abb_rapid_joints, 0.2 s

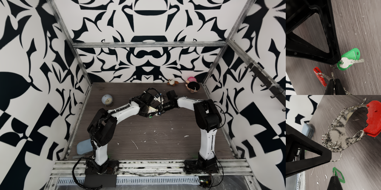R joints 19 121 77 -26 -61 -10, 356 -25 91, -13 89 -44, 59 -28 -75, 1. L joints -40 109 79 -32 -5 71, 358 21 102, 40 -23 -89, -85 28 -45, 1. Camera -116 62 885, 62 -1 -78, -1 -100 1
T_ROB_R: MoveAbsJ [19.5,120.8,76.7,-26.2,-61.3,-10.0], vmax, fine, tool0;
T_ROB_R: g_MoveTo 0.8;
T_ROB_L: MoveAbsJ [-39.9,108.6,79.2,-31.8,-4.5,70.5], vmax, fine, tool0;
T_ROB_L: g_MoveTo 1.3;

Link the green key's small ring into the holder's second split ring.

T_ROB_R: MoveAbsJ [19.6,120.2,77.0,-25.2,-62.3,-10.2], vmax, fine, tool0;
T_ROB_R: g_MoveTo 0.0;
T_ROB_L: MoveAbsJ [-39.8,108.6,79.4,-32.0,-3.7,70.6], vmax, fine, tool0;
T_ROB_L: g_MoveTo 0.0;
